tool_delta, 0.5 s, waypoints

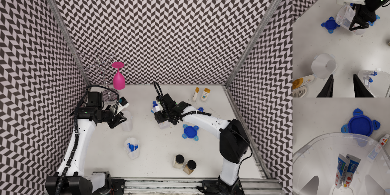R 83 771 480, -25 87 43, 89 4 44, 72. L -131 646 396, 58 71 39, 56 0 -83, 33. Camera 887, -1 78 63, 100 2 0

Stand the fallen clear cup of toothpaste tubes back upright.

R546471493522557485495 L500500500500500500501
